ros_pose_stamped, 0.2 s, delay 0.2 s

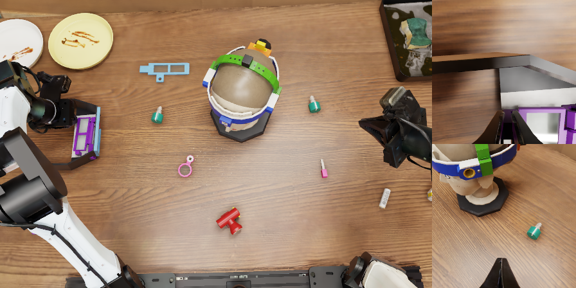R 296 -250 220, 57 58 -58, 71 -71 -1, 0. L 417 418 32, 23 -18 -96, -6 -98 17, 7. Camera 36 34 888, 33 1 -94, -3 -100 -3
right_pose: {position: {x: 0.2961, y: -0.2504, z: 0.2204}, orientation: {x: -0.821, y: -0.338, z: -0.424, w: 0.180}}
right_gripper: {position: 0.0000}
left_pose: {position: {x: 0.4173, y: 0.4182, z: 0.0321}, orientation: {x: 0.989, y: -0.017, z: 0.120, w: 0.089}}
left_gripper: {position: 0.0070}

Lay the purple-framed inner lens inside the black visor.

right_pose: {position: {x: 0.2960, y: -0.2504, z: 0.2202}, orientation: {x: -0.821, y: -0.338, z: -0.423, w: 0.181}}
left_pose: {position: {x: 0.4161, y: 0.4171, z: 0.0306}, orientation: {x: 0.989, y: 0.009, z: 0.120, w: 0.090}}
left_gripper: {position: 0.0027}
